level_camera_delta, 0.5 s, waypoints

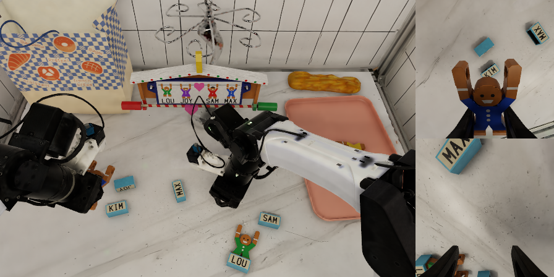R 50 657 292, -20 98 -1, 46 11 88, 63. L -227 554 244, 10 95 29, 94 1 -34, 33. Camera 714, 1 83 56, 100 -1 0

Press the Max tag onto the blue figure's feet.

R440493504507447506502 L500500500500500500467
